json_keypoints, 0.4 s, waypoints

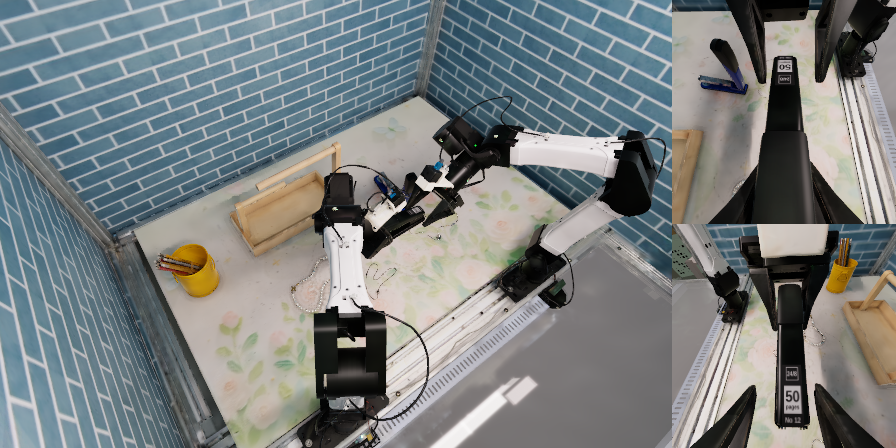R 227 -64 210, -3 86 -52, 100 1 -4, 57. L 234 36 197, -1 -69 -73, -100 0 1, 37. Camera -116 403 934, 48 -33 -81, -57 -82 0
{"right": {"points": [229.7, -166.3, 271.9, 188.3, -63.9, 211.4, 264.8, -63.3, 208.6]}, "left": {"points": [234.7, 118.7, 283.9, 205.6, 36.5, 196.8, 262.3, 36.5, 196.3]}}

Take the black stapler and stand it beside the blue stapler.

{"right": {"points": [232.0, -140.7, 251.2, 194.7, -36.9, 190.4, 270.7, -37.8, 189.9]}, "left": {"points": [234.4, 119.0, 282.8, 223.3, 36.9, 195.4, 243.3, 36.9, 195.1]}}
